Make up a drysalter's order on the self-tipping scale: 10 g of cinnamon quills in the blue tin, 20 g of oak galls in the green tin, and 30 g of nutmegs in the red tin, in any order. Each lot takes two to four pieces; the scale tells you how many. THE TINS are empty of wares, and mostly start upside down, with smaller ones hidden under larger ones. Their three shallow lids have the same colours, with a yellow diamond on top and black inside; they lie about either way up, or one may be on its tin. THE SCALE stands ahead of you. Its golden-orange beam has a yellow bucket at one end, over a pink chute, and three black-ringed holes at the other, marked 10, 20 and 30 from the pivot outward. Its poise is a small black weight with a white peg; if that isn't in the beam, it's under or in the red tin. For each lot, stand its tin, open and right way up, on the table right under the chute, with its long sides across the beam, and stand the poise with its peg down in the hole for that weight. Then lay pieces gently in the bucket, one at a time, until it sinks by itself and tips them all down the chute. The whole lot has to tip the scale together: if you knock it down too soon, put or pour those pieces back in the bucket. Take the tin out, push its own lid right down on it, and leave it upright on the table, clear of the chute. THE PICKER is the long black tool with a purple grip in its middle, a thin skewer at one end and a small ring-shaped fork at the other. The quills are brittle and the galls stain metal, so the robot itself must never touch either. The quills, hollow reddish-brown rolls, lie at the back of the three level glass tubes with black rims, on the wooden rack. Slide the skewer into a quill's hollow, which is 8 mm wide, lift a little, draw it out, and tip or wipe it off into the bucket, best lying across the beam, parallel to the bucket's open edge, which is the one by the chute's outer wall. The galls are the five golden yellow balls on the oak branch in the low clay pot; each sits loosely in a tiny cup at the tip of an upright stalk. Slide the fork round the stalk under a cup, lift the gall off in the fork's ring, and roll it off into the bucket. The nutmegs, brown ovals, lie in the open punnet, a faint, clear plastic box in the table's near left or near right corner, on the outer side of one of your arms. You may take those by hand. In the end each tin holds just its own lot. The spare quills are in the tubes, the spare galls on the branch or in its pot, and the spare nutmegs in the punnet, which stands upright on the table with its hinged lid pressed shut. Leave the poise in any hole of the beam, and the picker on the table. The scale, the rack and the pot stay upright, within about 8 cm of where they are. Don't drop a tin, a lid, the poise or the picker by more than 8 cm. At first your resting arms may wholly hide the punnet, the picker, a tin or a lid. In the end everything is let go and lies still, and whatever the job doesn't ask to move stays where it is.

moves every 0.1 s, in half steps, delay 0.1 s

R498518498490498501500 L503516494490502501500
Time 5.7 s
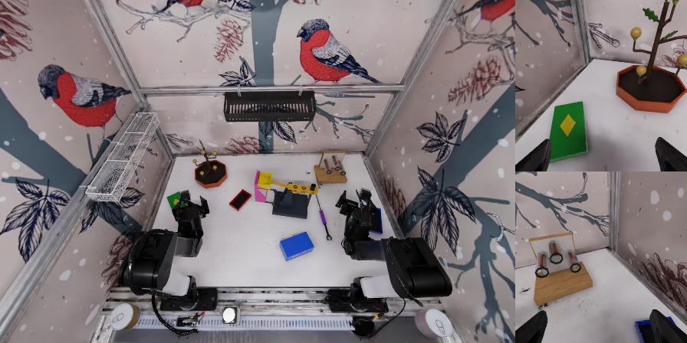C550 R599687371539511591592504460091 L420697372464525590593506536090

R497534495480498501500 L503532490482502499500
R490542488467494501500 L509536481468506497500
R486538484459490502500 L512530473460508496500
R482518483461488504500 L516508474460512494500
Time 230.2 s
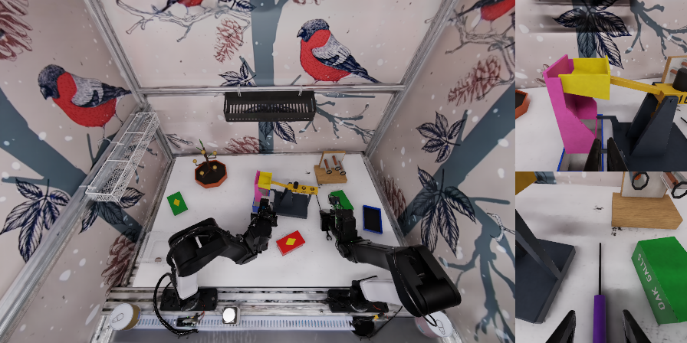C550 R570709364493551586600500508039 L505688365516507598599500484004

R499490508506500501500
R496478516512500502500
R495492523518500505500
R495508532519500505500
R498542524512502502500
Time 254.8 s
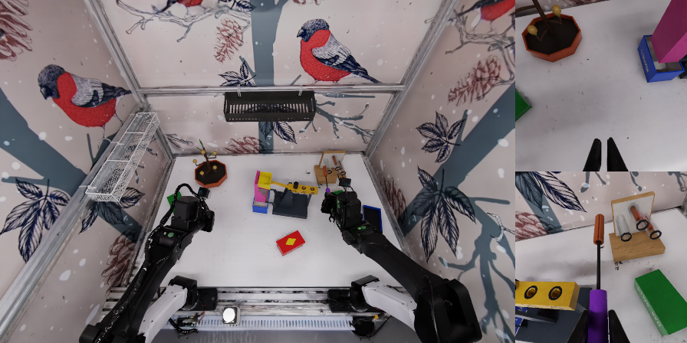C550 R562677368495543590597525493015 L445678348518572567597500474004

R391450488494526542490 L440474465460510508500
R387468481491524537490 L466488473473508506500
R386480477489522533490 L480486483488504502500
R385486469487520531490 L496490489494504499500
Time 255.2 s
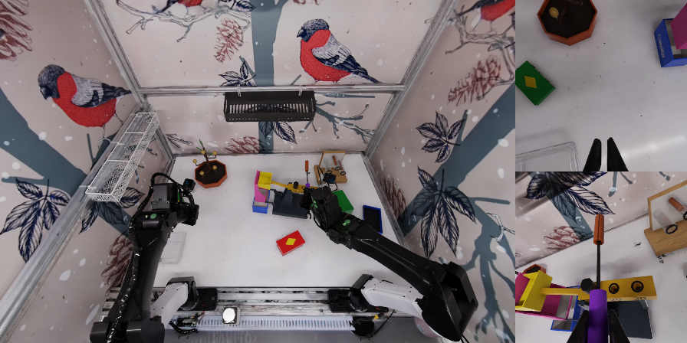C550 R538668365487542590589545492015 L436674347514581556597501475004

R384490465488520529490 L499496494
R380496460484518528490 L503496496
R379502458482516528490 L502498498
R394514466474514523490 L502498498
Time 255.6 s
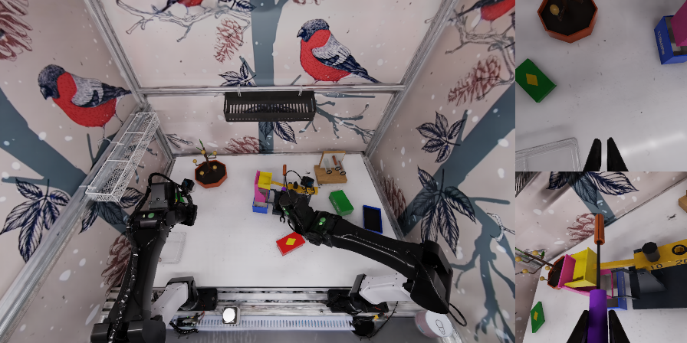C550 R514664358480546587580558488015 L436673346515582555597500474004

R409524475469512518490 L502496498
R447526492466512509490
R472526498463508503490
R492520503468504497490
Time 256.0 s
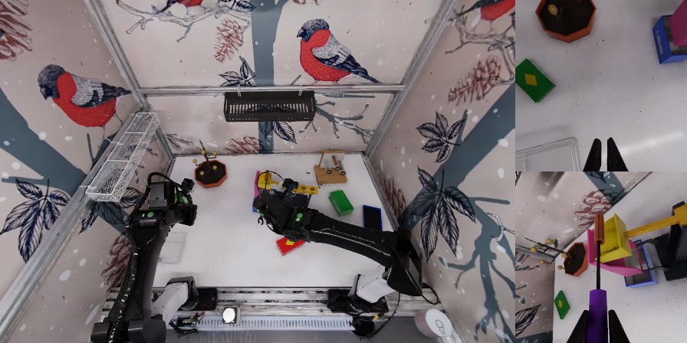C550 R500664356476554581573565478015 L436673346516582555596500473004

R501512508476504497490
R508514511485506494490
R509516509491506493490
R505518505493504491490
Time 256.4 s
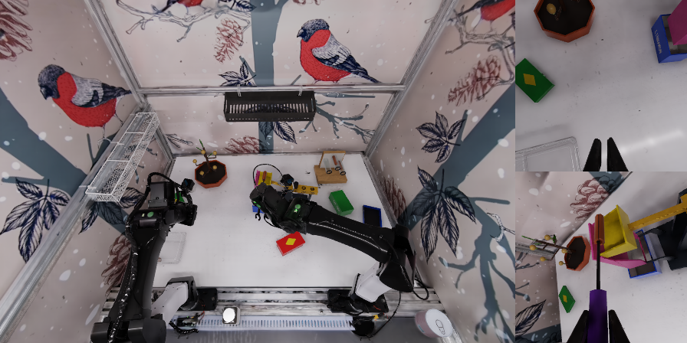C550 R499662357474559577571565474015 L436673346516582554596499473004

R505518505495504491490
R505516507497504492490
R505516507497506492490
R505516507497506492490
R505516507497506492490
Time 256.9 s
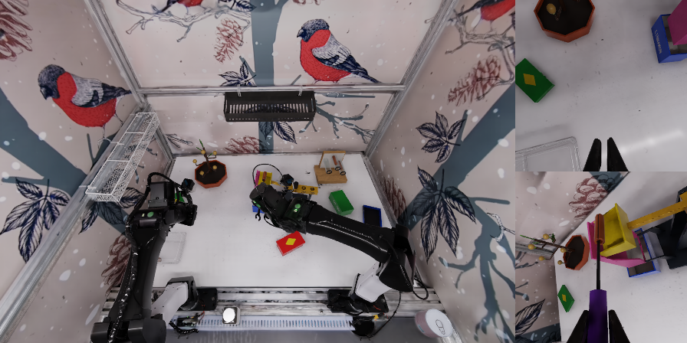C550 R499663357475560576571565473015 L436673346516582554596499473004

R507514505497504492490
R510508503499504494490
R508500503
R505496505
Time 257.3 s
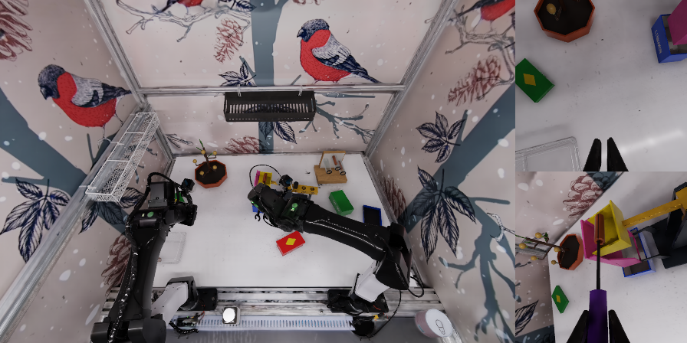C550 R500665357477562575573562471015 L436673346516582554596499473004

R502498502
hold
hold
hold
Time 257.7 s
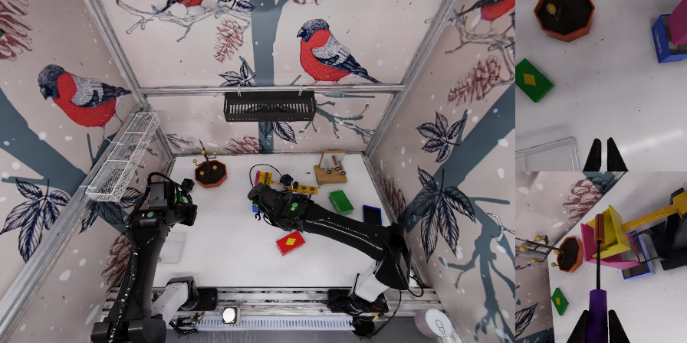C550 R500664358478561576573562471015 L436673346516582554596499473004

hold
R501506496496498499490
R503512490490498499490
R507514491480498499490
R509512493470496500490
R507502495465496501490
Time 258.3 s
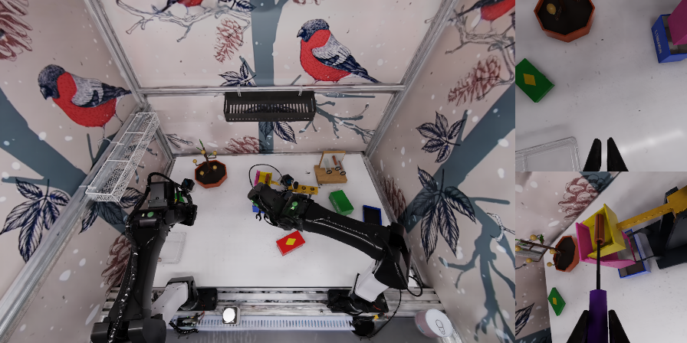C550 R501665358480566573573559467015 L436673346516582554596499473004

R505498493463494503490
R504500486463494503490
R505502482464494501490
R503498482465496503490
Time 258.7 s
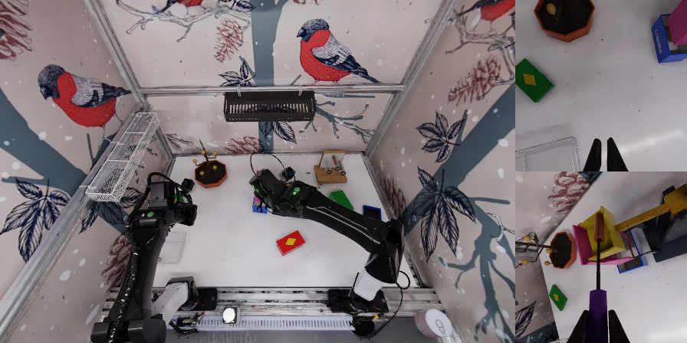C550 R502661360478574564572556459015 L436673346516582554596499473004

R501492480467498503490
R495488477475498504490
R492488473483498504490
R493496467490496503490
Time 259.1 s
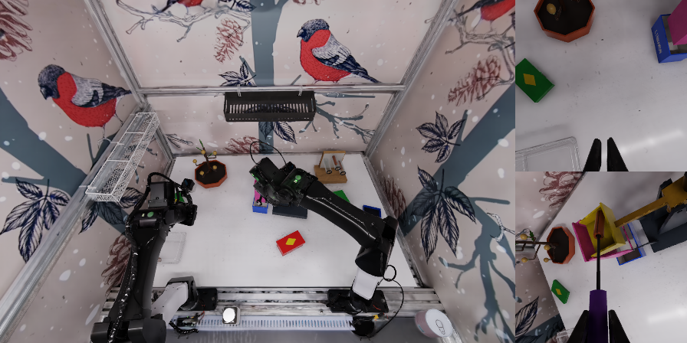C550 R501657360477579557569554453015 L436673346516582554596499473004

R493498465492498501490
R489496464496496501490
R489488464500498502490
R491478464508498501490
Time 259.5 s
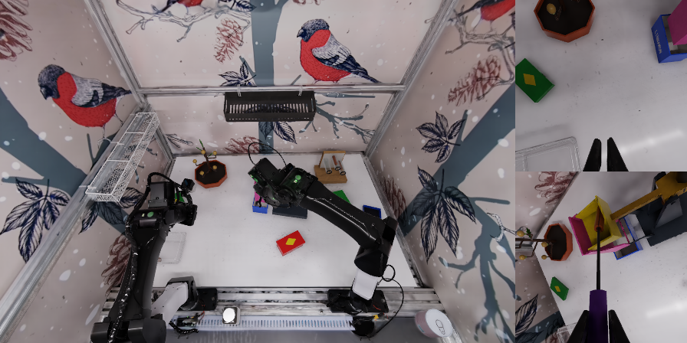C550 R500657356477580555570553452015 L436673346516582554596499473004

R495470463514500500490
R497470463512498500490
R501474466508496501490
R505482479
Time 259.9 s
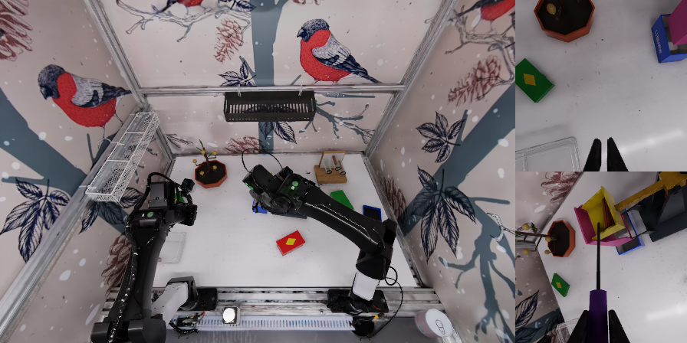C550 R498655352477578559571555455015 L436673346516582554596499473004

R509488483
R508492485
R508492485
R506492485
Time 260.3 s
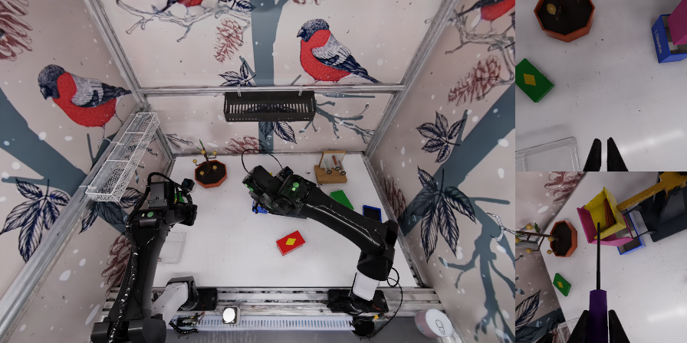C550 R498655352477577559571555455015 L436673346516582554596499473004

R506492485
R506492487
R503494490
R503500496
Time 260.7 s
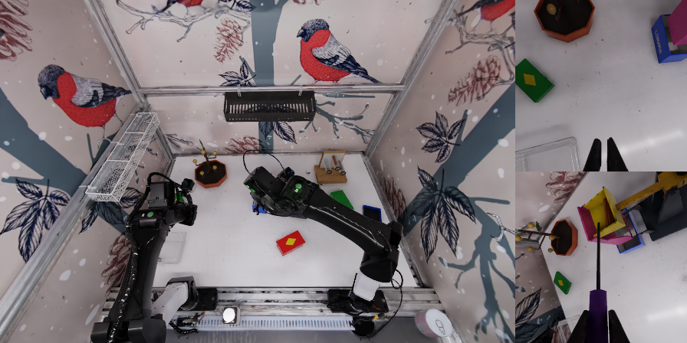C550 R499653350476577559570556456015 L436673346516582554596499473004

hold
R500504500
hold
hold
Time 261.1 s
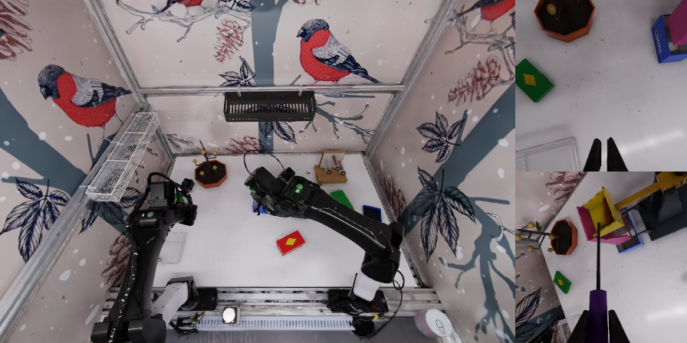C550 R499653350476577559571555456015 L436673346516582554596499473004

hold
R497496506504498501490
R497494508508496499490
R512488516517490494490
R527482522527484492490
R566482534535478483490
R592484546542474476490
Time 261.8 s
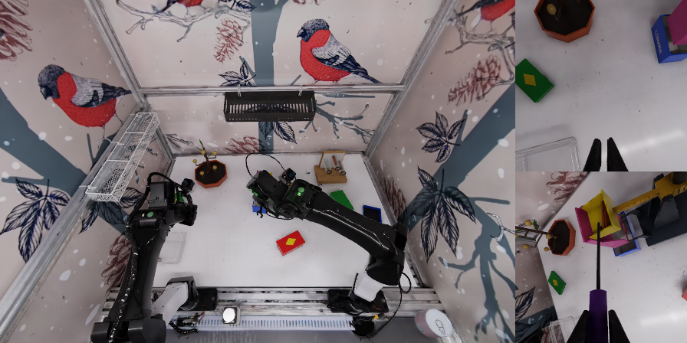C550 R504655350477575562577553465015 L436673346516582554596499473004

R622496562541476470490
R629508569539478465490
R629518571538478463490
R625524569538476463490
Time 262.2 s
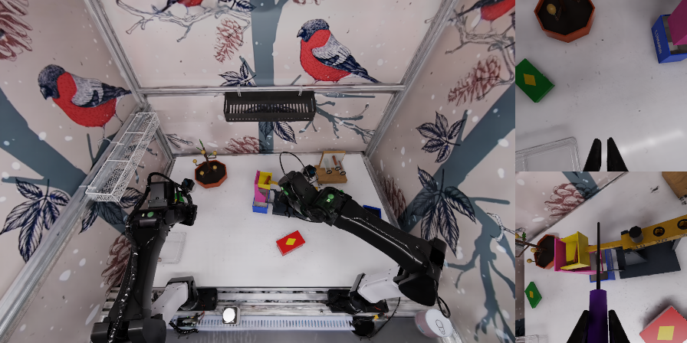C550 R529660358486568572587543477015 L436673346516582554596499473004

R620524564538476463490
R616520563541474466490
R612518563546472464490
R610520563550472463490
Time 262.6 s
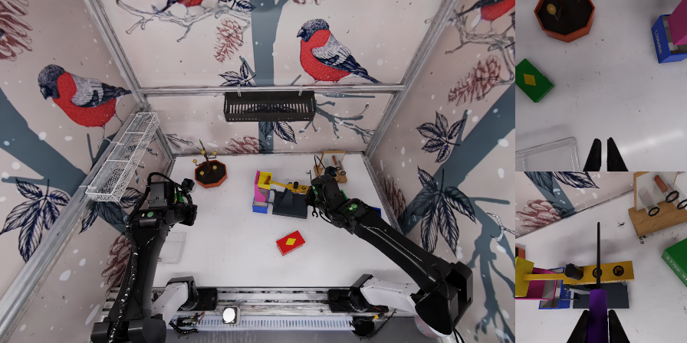C550 R554671365496561579595526485015 L436673346516582554596499473004

R604524560550470461490
R599526557552468461490
R592530548546468464490
R587534539539470465490
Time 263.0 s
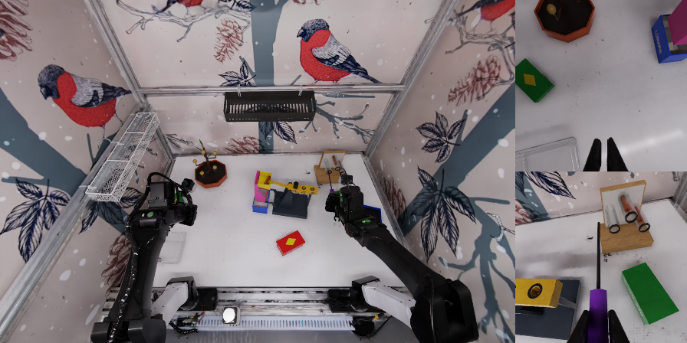C550 R577686369502553585599509492015 L436673346516582554596499473004

R572532533530474476490
R560536529519480483490
R533518535511484492490
R516502541507488497490
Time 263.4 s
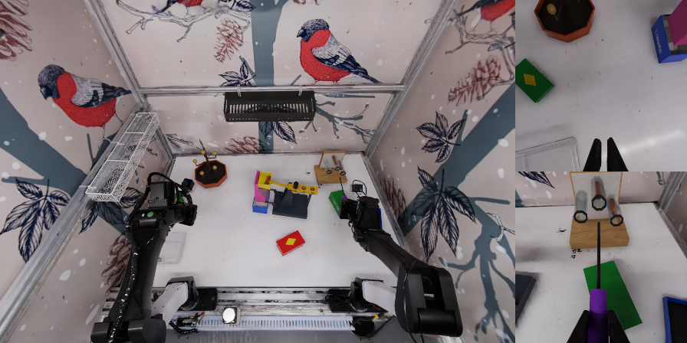C550 R592698370505551586600500494015 L436673346516582554596499473004

R500486538508490499490
R497472534512492500490
R496468528514492500490
R497472524512494500490
